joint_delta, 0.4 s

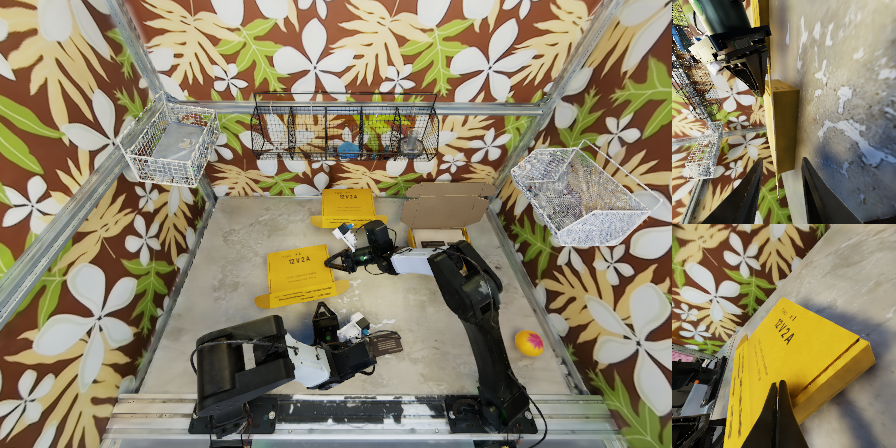R joints 30 134 81 19 -58 15, 391 85 62, -4 95 -30, 71 -18 -68, 0. L joints -71 104 34 3 -73 24, 241 102 56, 94 20 -28, -27 -5 -96, 41. Camera -50 64 802, 63 0 -77, 0 -100 0

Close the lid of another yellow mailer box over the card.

R497484524401500435500 L543500474636522615501
